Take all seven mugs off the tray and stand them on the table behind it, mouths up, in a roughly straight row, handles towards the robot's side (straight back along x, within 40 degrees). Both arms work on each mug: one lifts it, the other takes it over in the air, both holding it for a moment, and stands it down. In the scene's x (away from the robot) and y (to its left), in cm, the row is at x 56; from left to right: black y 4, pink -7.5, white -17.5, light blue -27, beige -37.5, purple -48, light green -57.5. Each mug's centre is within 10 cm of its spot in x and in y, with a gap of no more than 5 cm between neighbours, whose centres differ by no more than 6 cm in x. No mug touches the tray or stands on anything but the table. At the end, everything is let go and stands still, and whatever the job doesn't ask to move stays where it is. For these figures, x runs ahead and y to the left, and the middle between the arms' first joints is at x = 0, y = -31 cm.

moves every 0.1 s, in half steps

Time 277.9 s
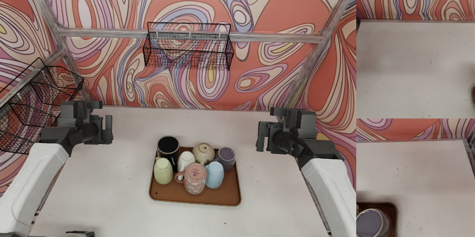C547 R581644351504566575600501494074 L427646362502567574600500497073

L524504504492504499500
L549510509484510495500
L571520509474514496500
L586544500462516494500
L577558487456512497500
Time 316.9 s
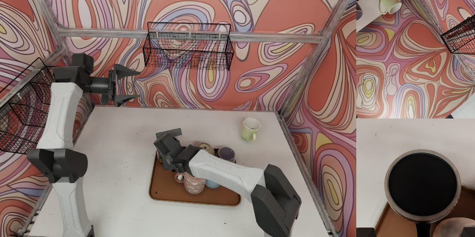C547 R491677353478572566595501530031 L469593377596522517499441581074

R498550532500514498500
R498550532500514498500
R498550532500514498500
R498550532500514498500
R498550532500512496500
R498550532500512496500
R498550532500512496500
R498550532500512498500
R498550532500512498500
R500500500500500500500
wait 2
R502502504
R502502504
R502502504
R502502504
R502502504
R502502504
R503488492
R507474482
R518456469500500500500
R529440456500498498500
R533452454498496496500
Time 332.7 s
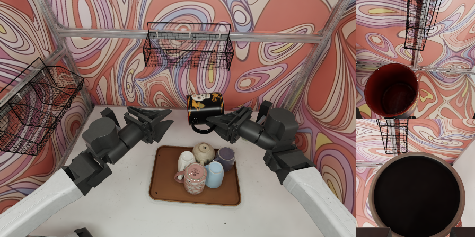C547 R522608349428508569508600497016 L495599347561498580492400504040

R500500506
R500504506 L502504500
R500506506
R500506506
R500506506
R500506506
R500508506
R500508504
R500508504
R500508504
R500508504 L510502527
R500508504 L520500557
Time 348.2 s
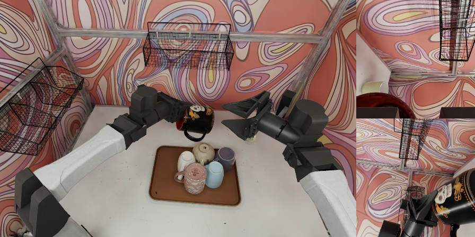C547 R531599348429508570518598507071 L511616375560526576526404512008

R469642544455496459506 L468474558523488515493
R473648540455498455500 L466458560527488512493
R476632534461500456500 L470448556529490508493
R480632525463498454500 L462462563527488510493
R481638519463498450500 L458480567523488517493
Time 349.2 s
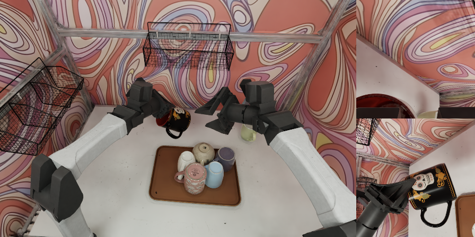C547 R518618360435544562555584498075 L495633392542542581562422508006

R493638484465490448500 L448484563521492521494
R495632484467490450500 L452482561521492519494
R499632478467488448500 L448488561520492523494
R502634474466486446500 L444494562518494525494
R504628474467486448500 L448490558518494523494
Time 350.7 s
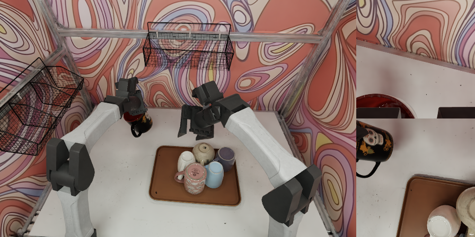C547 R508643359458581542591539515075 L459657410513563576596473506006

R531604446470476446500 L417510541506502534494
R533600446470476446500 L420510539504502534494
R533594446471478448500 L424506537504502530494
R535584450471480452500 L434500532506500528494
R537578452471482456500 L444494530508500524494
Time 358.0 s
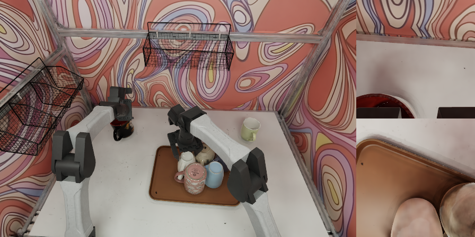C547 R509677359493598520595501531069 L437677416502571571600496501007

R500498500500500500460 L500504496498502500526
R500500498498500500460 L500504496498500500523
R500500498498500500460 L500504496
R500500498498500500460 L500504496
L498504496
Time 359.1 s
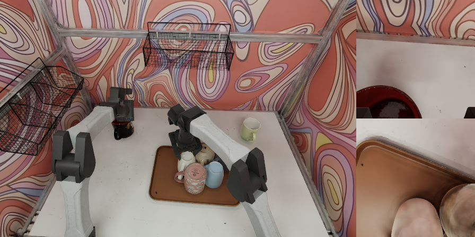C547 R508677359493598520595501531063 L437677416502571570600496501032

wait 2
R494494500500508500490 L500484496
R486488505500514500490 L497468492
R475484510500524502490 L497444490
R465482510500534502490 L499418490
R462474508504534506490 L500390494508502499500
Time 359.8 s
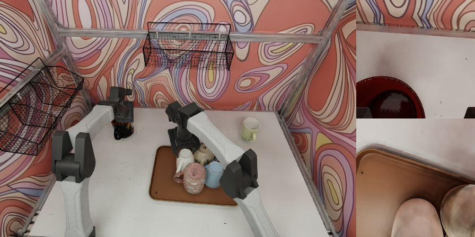C547 R506675362494598520597501523063 L437676412502575566600496501032

R468470500507532508490 L500372494512502499500
R485442481511522509490 L503370492514500497500
R490416475519514513490 L505378488512500495500
R493388478529508518490 L513398485511498489509
R485354491542506527490 L521414487511496485509
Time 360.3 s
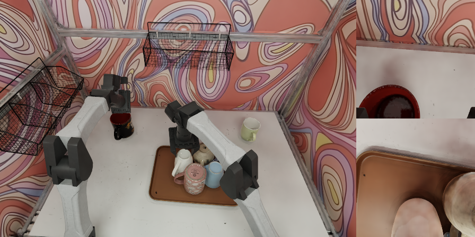C547 R505671358494598521599503512063 L437659411503571570600495502038

R482344501548504531490 L527428488513496481506
R478350507548504533490 L540426491516496473500
R478366507546504531490 L552422493520496467500
R478388507540504527490 L554428493520496467500
R477400522536504536490 L564426492523498460500
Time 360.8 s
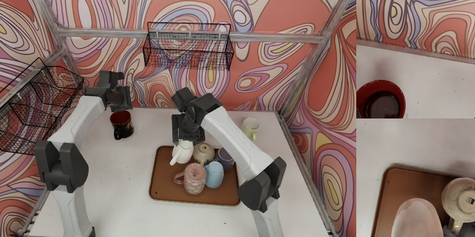C547 R506651357482591539598514513063 L442651407509568573598481506041

R476400538535504546490 L572424495527498454500
R478408562532504558490 L578416491531498448500
R479410584530502568490 L582404491532498444500
R486408595531500572490 L583394487534500440500
R486404595533494576490 L583390485534502440500
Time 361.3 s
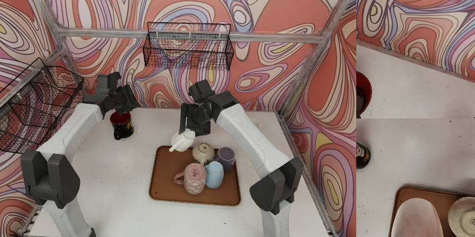C547 R509647369465582546593535509063 L454642402523556579589455506041

R487392585537488576490 L579390477530504438500
R491378575543484575490 L578392471528506438500
R481376549542484561490 L557412482523506454500
R493366541546482559490 L555416476521506455500
R504360538550480559490 L554414470521508453500
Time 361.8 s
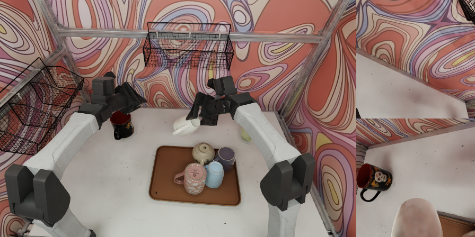C547 R514644382443564551579560513063 L464632395537540584573431501041

R499370522545480551490 L546428471518508461500
R520370523549480549490 L550420463519512457500
R529366518553476551490 L551412455519512453500
R518374505549478543490 L543424459518512461500
R508366493547476545490 L545420453517514459500
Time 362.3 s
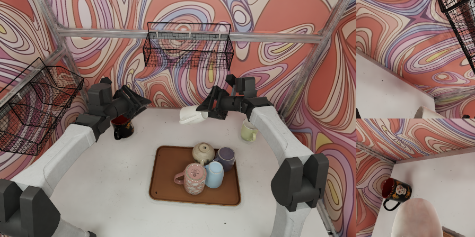C547 R524638390429543555564573525063 L471624387548528583556417496041

R493358478545474547490 L545416447517516455500
R480364469541472541490 L537430452514514461500
R469362456533470544490 L536426444513518459500
R462360446527468546490 L536422436513520457500
R466372446523472543490 L532432442512518463500
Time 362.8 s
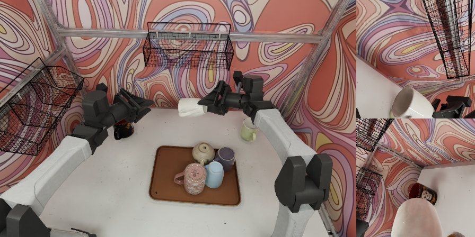C547 R522629389416523550543583535063 L476617377558515580536407491041

R470376436519470541490 L532430432512520461500
R473378428517468539490 L530430430511522459500
R477382425516468535490 L526440432510520463500
R483388423518468531490 L522442438510520467500
R487396425518470527490 L521446447510518471500
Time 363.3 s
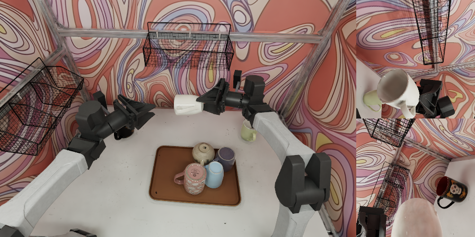C547 R518621384408508538523591535063 L480611366566503575517402488041

R491406424518472523490 L517452451510516475500
R493412428517476519490 L515458455509516477500
R496418434517480515490 L512460461509514481500
R496422440519484513490 L510464469509512483500
R498428442519486511490 L508466473509510485500
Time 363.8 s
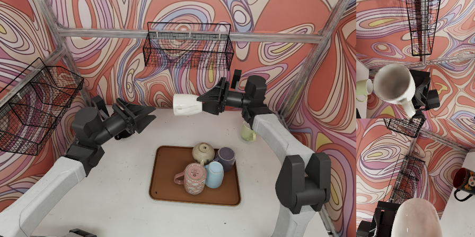C547 R517617379404501529512593535063 L481609360570496571506401488041

R498432442517486509490 L508470473509510487500
R498436444517486509490 L508470471509510487500
R498438444517486509490 L508470469509510487500
R499440448517488509490 L508470473509510489500
R499442452516490507490 L507472480509508491500
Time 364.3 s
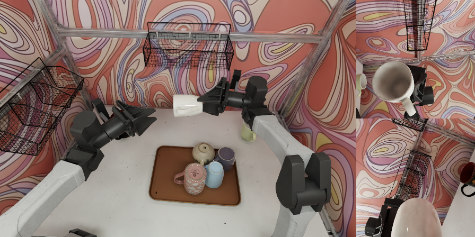C547 R517616377403498524507594534063 L482607357572493569502401488041

R499442456518492505490 L507474486510506493500
R499446458518494505490 L505478488508504495500
R499446460518496505490 L505478488508504495500
R499446460518496505490 L505478490508504495500
R500448464518496505490 L503480492508504495500
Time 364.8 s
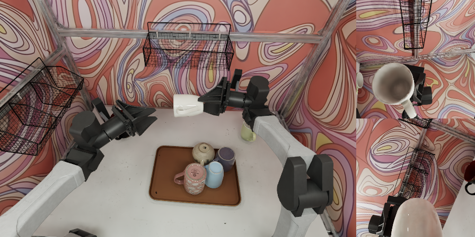C547 R517612374403497522505593536063 L482606355573490568500401486041

R498458474518498503490 L504486494506502498500
R499478486512498501490 L502492496
L500496498
R499514508
R499516510
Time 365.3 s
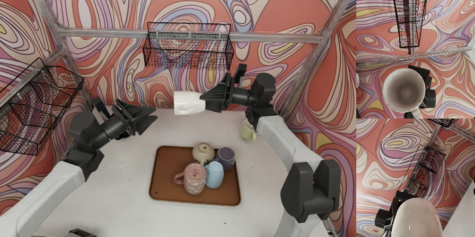C547 R517607370402494520503590544063 L483604355574488567499401484041

R499516510
R499514512
R499512510
R499512510
R499512510
R499512510
R499512510
R499510508
R500506506
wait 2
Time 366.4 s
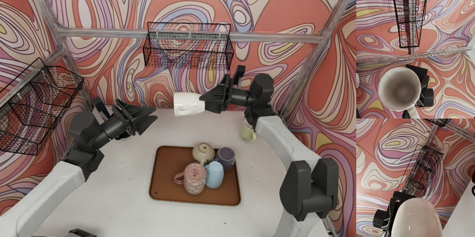C547 R517608371402494520504590543063 L483604355574488567499401484041

hold
L516494523
L531490546498498498500
L549484569
L557482580498494496500
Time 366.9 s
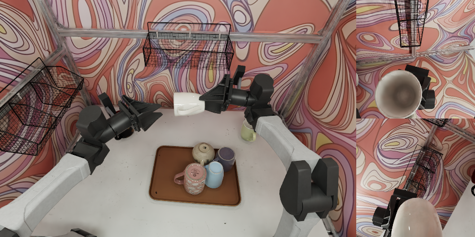C547 R517609371402495520504591542063 L488604360575490565499401486041

L549480577500490496500
L542476565502488496500
L540476556504488496500
L537480548504490496500
L527488540502490498500
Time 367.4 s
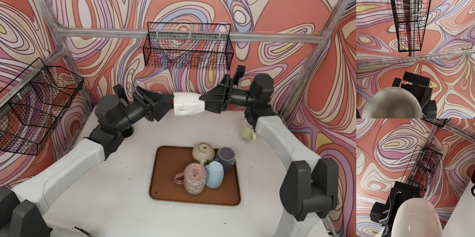C547 R517609371402495520504591542063 L497602368574490566498401487041

L522492535502490498500
L522492529504490498500
L524492527504492498500
L524494527502494498500
L520492527502492498500
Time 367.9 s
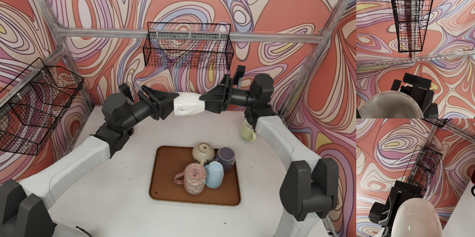C547 R517609371402495520504591542063 L501602370574490567498401487041

L520490525504492498500
L522492523504492498500
L518494523504494500500
L512496525502494500500
L506494524504492500500
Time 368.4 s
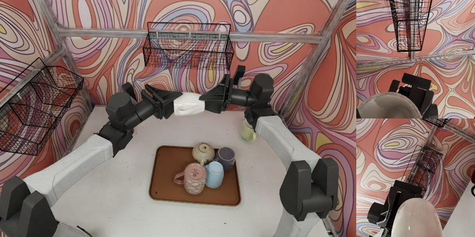C547 R517609371402495520504591542063 L503601370574489567497401487041

L505494522504492500500
L505498522502494500500
L505498520502494500500
L505498516
L503500510
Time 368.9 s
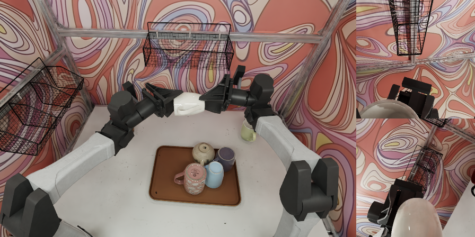C547 R517609371402495520504591542063 L504601372572489568498401487041

L502498504
L500496502
L500496500
hold
hold
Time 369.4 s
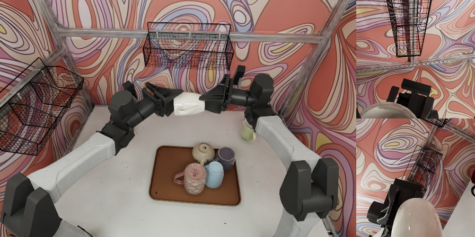C547 R517609371402495520504591542063 L504601373572489569498401486041

hold
hold
L500502500500500500460
L500502500500500500460
L500500500500500500474
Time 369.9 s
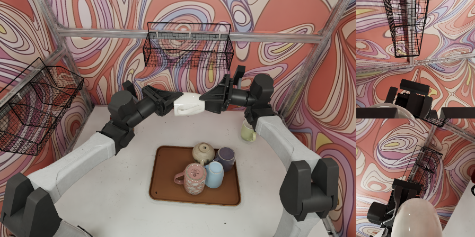C547 R517609371402495520504591541063 L504600373571488569498401484008

L500506500498500500492
L500506500498500500492
L500506500496500500492
L500506500
L500506500
L500506500
L500506500
L500506500
L500504500
L500504500
L500504500
L500506500
L500504500
L500504500
L500504500
L500504500
L500504500
L500504500
L500504500
L500504500
R500498500502500500514 L500504500
R500498500502500500512 L500504500
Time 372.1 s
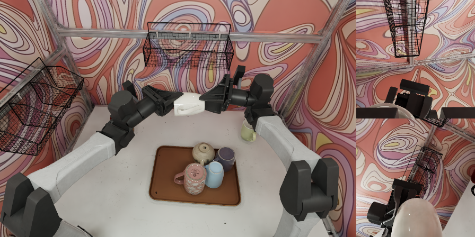C547 R517609371402495520504591542069 L504601373571489569498401486008

R518498497502500500512
R536498496
R556494492498502500500 L502494496506502500493
R572492491500502500500 L500492498508502499493
R570484491506506496472 L504492502512500505493
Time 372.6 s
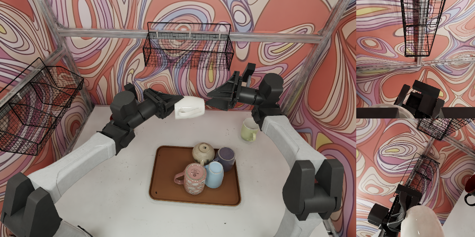C547 R526607374404493526507587549068 L504605373571494570501400491008

R557478490509508491472 L510492505517500513493
R544472493515512485485 L519502509518502523493
R540466495519516481507 L525506512518502529493
R540470493521520477500 L527500512520504533493
R544480497516524475500 L525494510522504535493
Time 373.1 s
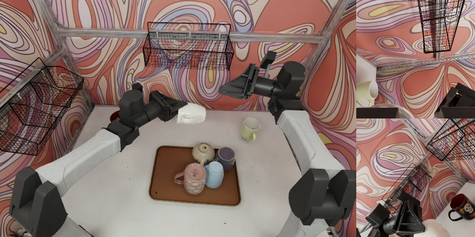C547 R535597375407495535521572566045 L508614375573508568519402490008

R548492497514526473500 L523492509524506536493
R550502495510528471500 L521498509525506538493
R551512487508526467500 L519504509525506538493
R553514479506526466500 L517510509523508539493
R554516464506522462500 L512512507523510539493
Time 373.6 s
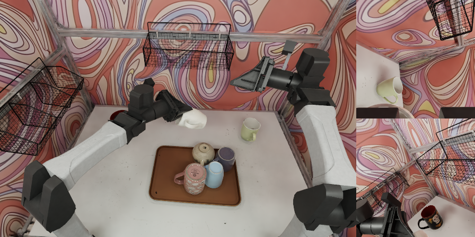C547 R544591375414504550545549575045 L512621376573523564543412483008

R553520454503522460500 L510510505523510539493
R553526444503518458500 L507508510523510539493
R550532437499516458500 L505508516525510538493
R530554444491510460500 L498514530525510538493
R511572453482506463500 L491522543525508540493
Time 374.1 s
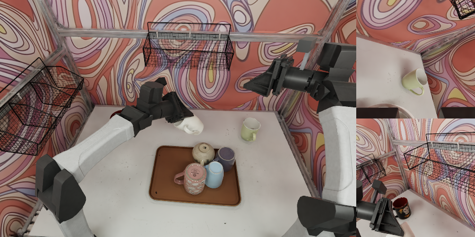C547 R553588368423516561564521574045 L513630377569539560563427474008

R482598471470502470500 L487522551522506537493
R459612485460498475500 L481520553522504535493
R445618492457494479500 L481512551522502529493
R446624497455494479500 L479506551522502527493
R450628503453496479500 L476502556522502525493
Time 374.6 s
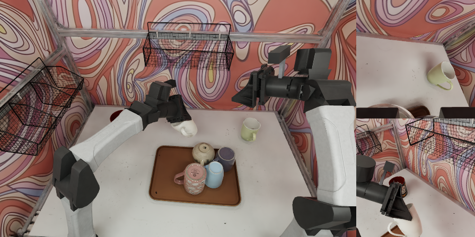C547 R544600366425534557564515575045 L512641383562552559577444469008

R450628501453496479500 L474502562522502525493
R464604494459500483500 L475494554519500517493
R465600486463498480500 L473498552519500519493
R461602481463496478500 L471502552517502521493
R448616477460494475500 L472504558520504523493
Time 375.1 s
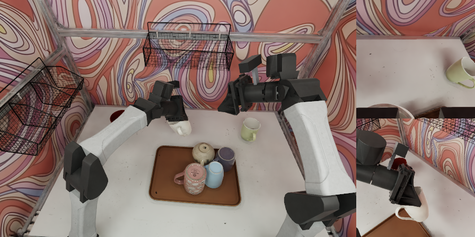C547 R535611367428548550562514577045 L508648389555559560583457465008

R461608481461496479500 L475494550517502517493
R464614476458496477500 L471500548517502519493
R468620470458496471500 L467504550515504521493
R460626465458494469500 L467506554518504523493
R451632453458488465500 L462516559516506527493
